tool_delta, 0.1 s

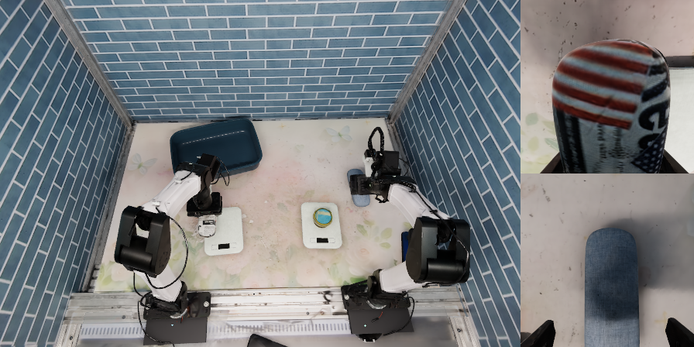R 359 899 492, -2 86 50, 100 0 4, 83. L -194 907 382, -2 100 -6, 100 3 6, 60. Camera 980, -1 86 51, 100 1 0

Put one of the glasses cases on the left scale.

R500500500500500500501 L505509508497506496495
